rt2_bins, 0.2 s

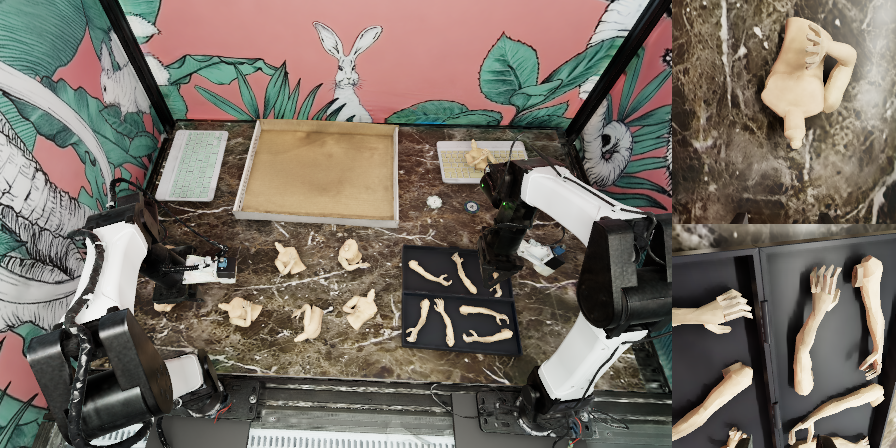R 242 -238 86, -33 7 -94, -94 11 33, 28. L 178 331 107, 5 -26 -96, -100 -9 -3, 32. Camera -119 46 831, 54 3 -84, 5 -100 -1

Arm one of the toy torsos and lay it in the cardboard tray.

0 128 128 128 128 129 129 179 128 127 128 128 128 129 167
